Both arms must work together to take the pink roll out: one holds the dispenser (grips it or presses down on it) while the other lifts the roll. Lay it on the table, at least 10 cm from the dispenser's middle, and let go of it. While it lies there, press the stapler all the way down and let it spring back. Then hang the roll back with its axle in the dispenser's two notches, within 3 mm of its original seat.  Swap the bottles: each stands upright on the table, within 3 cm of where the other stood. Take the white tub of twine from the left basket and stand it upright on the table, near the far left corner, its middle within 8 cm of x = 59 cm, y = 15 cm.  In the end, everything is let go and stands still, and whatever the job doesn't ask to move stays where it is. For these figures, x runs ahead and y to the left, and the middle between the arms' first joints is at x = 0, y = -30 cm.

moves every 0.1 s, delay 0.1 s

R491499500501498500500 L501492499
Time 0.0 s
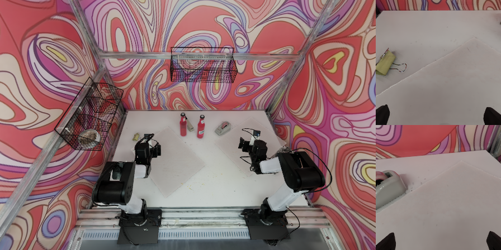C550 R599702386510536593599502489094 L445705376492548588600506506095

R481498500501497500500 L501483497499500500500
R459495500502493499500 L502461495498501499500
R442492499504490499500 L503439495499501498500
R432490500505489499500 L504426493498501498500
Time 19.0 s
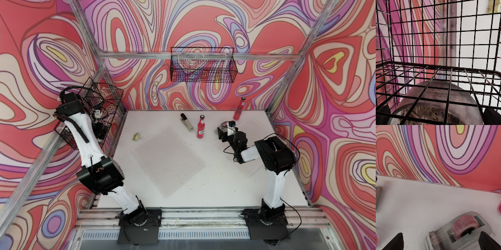C550 R555695402468516593594499533077 L390652355470593523595531497093

R446487459500489500500 L500501496
R449490460499490500500 L500502496500500499500
R464494468498493499500 L501502496
R476497476497496499500 L501501496
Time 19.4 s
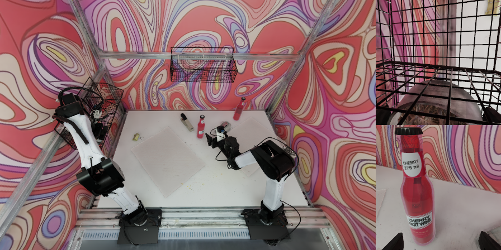C550 R534692389452515586587499549078 L390652355471592525595530497093

R493498487 L501502496499500499494
R502499493498502499500 L501501496499500499494
R506499496498503499500 L501501496499500499488
R506498496499503500500 L501501496499500499494
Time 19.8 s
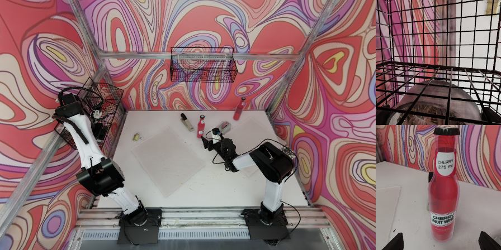C550 R532692388451516586587499550078 L390652355471592526595530497090

R506498496 L501501496499500499494
R505497496 L501501496499500499494
R504497496 L501501496499499499504
R502497498 L501501497
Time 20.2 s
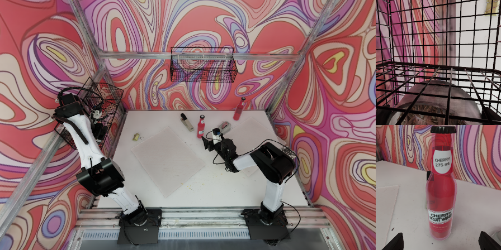C550 R533692387452516586587499548078 L390652354472592526595530496090

L501500497
R501502499 L502494498500499499500
R500503499 L503489498501500500500
L503482500503500500500
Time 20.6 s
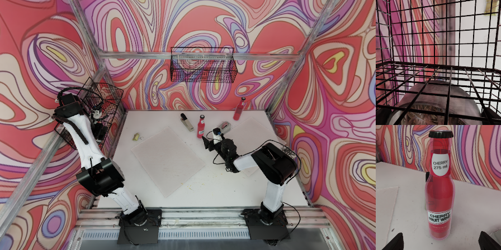C550 R533692387453517587588499548078 L390651354473593526596529496090

L503477502504500501500
L504470503506501503500
L505466503507502504500
L506466504508502505500
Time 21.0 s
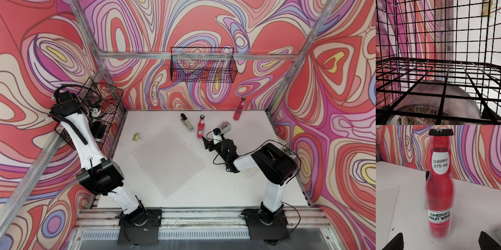C550 R533692387453517587588499548078 L391646354473592529596529497090

L506467504507503505500
L505477503505502504500
L504484503503502503500
L503491503502502503500
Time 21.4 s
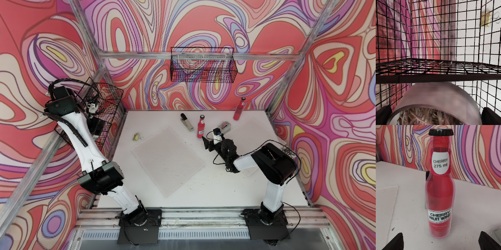C550 R533692387453517587588499548078 L392640354471590533595531498090

L503491503502502503500
L503491503502502503500
L502491503502502503500
L502491503502501503500
L501492502501501503500
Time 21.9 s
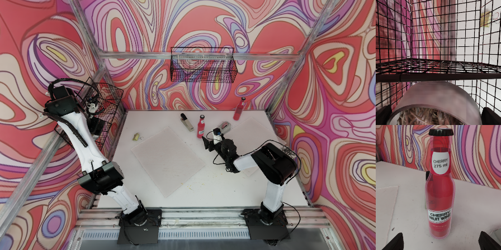C550 R533692387453517587588499548078 L392638354471589534595532498090

L500495502
L499498502
L498500502
L498500502
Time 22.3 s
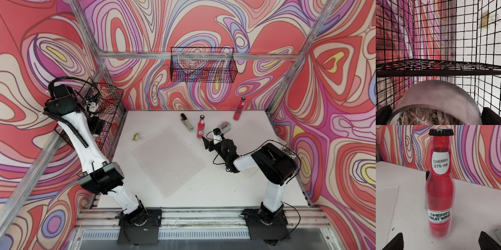C550 R533692387453517587588499548078 L393638354469589534594534497090

L498500502
L498500502
L498500502
L498500502
L498500502
L499500502
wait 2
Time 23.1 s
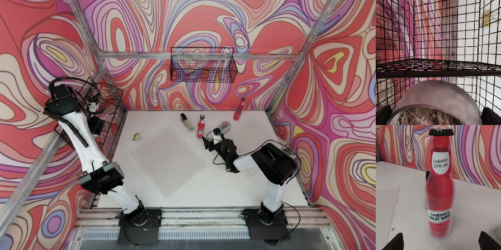C550 R533692387453516587588499548078 L392638354469589534594534497089

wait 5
R497501505 L501496502503501500500
R495502510 L502492502505501500500
R488504522503500501500 L506482502508503500500
R484506532504500502500 L509472501512504501500
R482507538505500502500 L522467502514506501500
R483505540505500503500 L533469500513507500500
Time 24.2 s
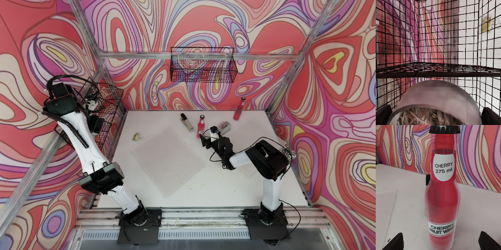C550 R528695395453514587588499548078 L393633355468586540593536498089

R485501535505500502500 L552474500511508500500
R488500532504500502500 L567478502509509500500
R493501525 L574487503507508499500
R496502520 L569494503505505499500
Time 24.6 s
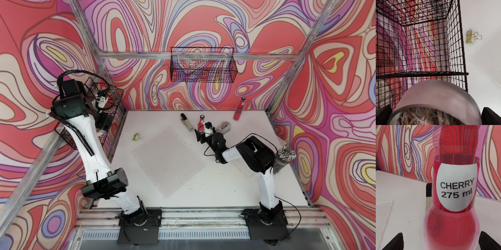C550 R521694404452508587587500548078 L413627357474582551592537487089

R500505513 L551510513
R502507509 L537520524502497499500
R503510507497501498494 L520534539502495498500
R504510506497501497494 L512541550502494498500
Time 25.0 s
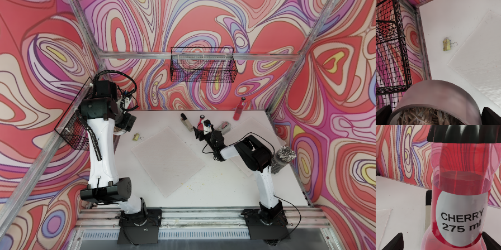C550 R520693407451506587587500549076 L430634362478584550591536481089

R504509505498501498488 L508547559503495497500
R505509505498501498488 L509549565503496497500
R505509505498501498488 L510549565504497497500
R504507504498501498488 L511547565504497497500
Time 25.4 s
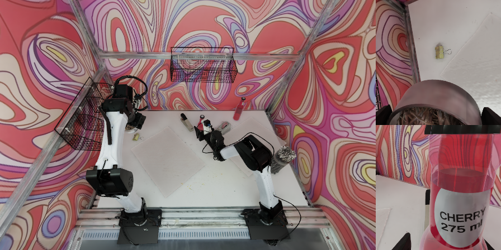C550 R521694407452507587588500548059 L433652379479586546593533482089

R502505503499500498488 L512547563504498497500
R500502501499500499488 L512548562503498497500
R499501500500500499488 L505548558502498497500
R498500499500500500488 L499545555502498497500
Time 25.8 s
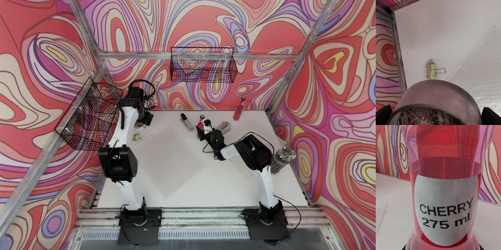C550 R522695408453508588588499547047 L436671397480588543593530481089

R499500499500500500494 L488539551503498497500
R500500500500500500494 L480534547504498497500
R500500500500500500494 L472534543503498497500
R500500500500500500504 L468537541502498497500
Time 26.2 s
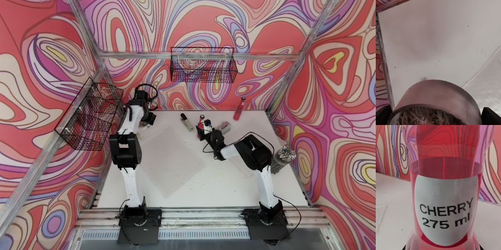C550 R522695408453508588588499547047 L430688412480589541594529483089

R500492500 L470539539500499497500
R500484500 L474540537
R500473500 L481536530499501497500
R500463499 L486532523498501497500
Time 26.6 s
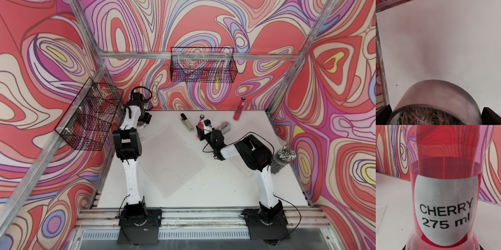C550 R521695408453510588588499547047 L422701422480590539595528485089

R501456499 L491527517498501497500
R501448500503500502500 L494525511497501496500
R500448500506500504500 L496525505496501496500
R499448501508500505500 L496524503495500496500
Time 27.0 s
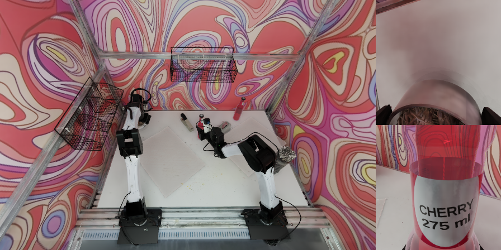C550 R522695408454520586588498548047 L419709429481590539595526485089

R499448502510500507500 L497521499495500497500
R499448503511500507500 L498518498495500497500
R499448502512500508500 L499515494496500498500
R498448502512500508500 L499511496497500498500
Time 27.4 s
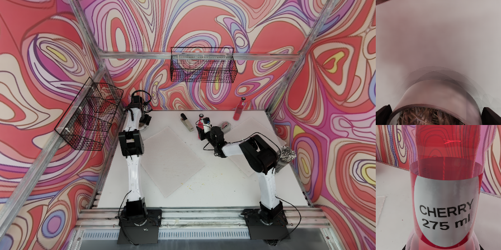C550 R522696408454522586588498548047 L419713430482591537595526484089

R498448502512500508500 L499509495497500498514
R499449503512500508500 L498505497498500498505
R499453503512500508500 L498504497
R498464503510500506500 L498505496
